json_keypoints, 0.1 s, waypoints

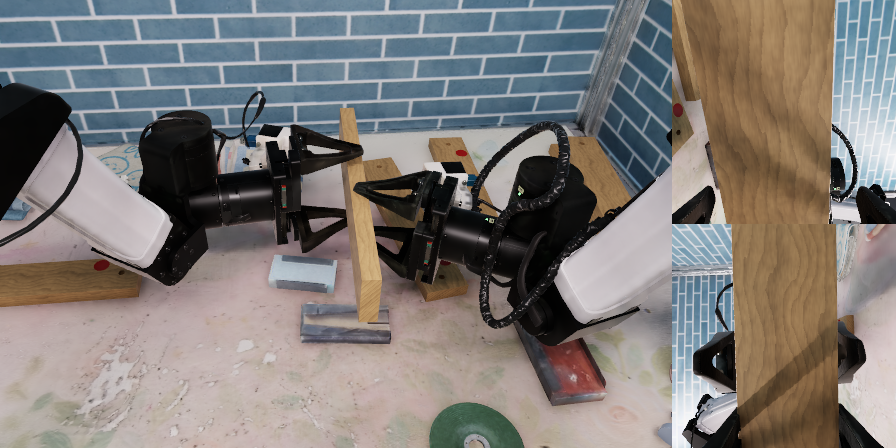R 342 -53 168, 38 92 -1, -1 0 -100, 58. L 381 -37 174, 20 -98 1, -5 0 100, 93. Camera -124 1 561, 75 -4 -66, -3 -100 3
{"right": {"points": [295.6, -164.3, 169.0, 341.9, -53.4, 207.3, 341.4, -53.6, 129.4]}, "left": {"points": [357.1, 80.4, 173.5, 378.2, -37.5, 230.5, 384.0, -36.9, 117.8]}}

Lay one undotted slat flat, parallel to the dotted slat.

{"right": {"points": [295.9, -164.1, 169.7, 342.3, -53.4, 187.8, 342.0, -53.4, 150.3]}, "left": {"points": [357.4, 79.8, 173.2, 380.0, -37.8, 230.6, 385.5, -37.1, 116.9]}}
